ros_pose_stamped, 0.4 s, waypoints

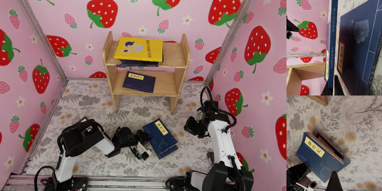R 247 -298 151, 30 32 -90, -37 -83 -42, 0. L 238 -114 60, 30 -92 -26, -15 22 -96, 5. Camera -120 -62 872, 64 0 -77, 1 -100 1
right_pose: {position: {x: 0.2474, y: -0.2983, z: 0.1505}, orientation: {x: -0.949, y: 0.219, z: -0.115, w: 0.197}}
right_gripper: {position: 0.0000}
left_pose: {position: {x: 0.2383, y: -0.1143, z: 0.0595}, orientation: {x: -0.154, y: 0.779, z: -0.603, w: 0.075}}
left_gripper: {position: 0.0053}

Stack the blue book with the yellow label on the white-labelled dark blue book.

right_pose: {position: {x: 0.2536, y: -0.2975, z: 0.1554}, orientation: {x: -0.948, y: 0.212, z: -0.126, w: 0.202}}
left_pose: {position: {x: 0.2401, y: -0.1221, z: 0.0827}, orientation: {x: -0.141, y: 0.755, z: -0.635, w: 0.085}}
left_gripper: {position: 0.0000}
